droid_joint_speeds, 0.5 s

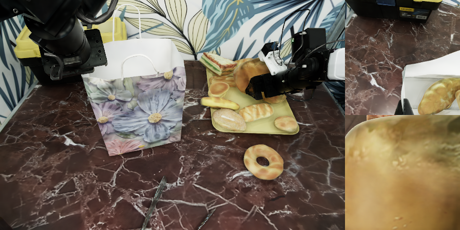R joints 1 106 67 -12 -12 -15, 473 -252 87, 61 23 -76, 36 -93 0, 84. L joints -31 81 84 -65 -29 -46, 324 209 253, 58 22 -78, 36 -93 0, 2. Camera -36 11 511, 67 2 -74, 4 -100 1

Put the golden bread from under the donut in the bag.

[0.00, 0.02, 0.01, -0.01, 0.00, 0.00, 0.13, 0.00, 0.00, 0.00, 0.00, 0.00, 0.00, 1.00]
